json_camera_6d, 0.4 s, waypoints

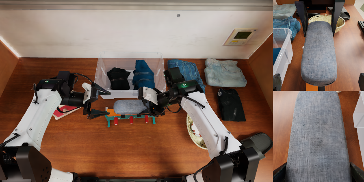R 25 68 650, -75 32 58, 1 -87 49, 61. L -119 50 613, 94 15 32, 2 87 -48, 87. Camera 820, 1 -47 -88
{"right": {"position": [0.025, 0.068, 0.650], "rotation": [-0.661, -0.375, -0.650, 0.007, -0.869, 0.495], "gripper": 0.061}, "left": {"position": [-0.119, 0.050, 0.613], "rotation": [0.351, -0.460, -0.816, 0.020, 0.875, -0.484], "gripper": 0.087}}

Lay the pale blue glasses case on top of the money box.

{"right": {"position": [0.023, 0.067, 0.644], "rotation": [-0.648, -0.372, -0.664, 0.001, -0.873, 0.487], "gripper": 0.051}, "left": {"position": [-0.098, 0.067, 0.629], "rotation": [0.339, -0.474, -0.813, 0.000, 0.864, -0.503], "gripper": 0.088}}
